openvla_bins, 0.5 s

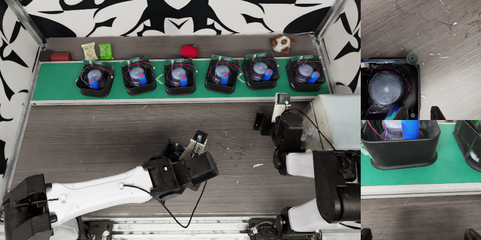R 313 -26 912, 7 -58 81, 100 3 -7, 85. L 31 133 782, 24 -4 97, 88 42 -20, 21. Camera 881, -2 -41 -91

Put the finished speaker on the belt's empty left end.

128 128 128 128 128 128 255 128 140 153 128 128 128 64
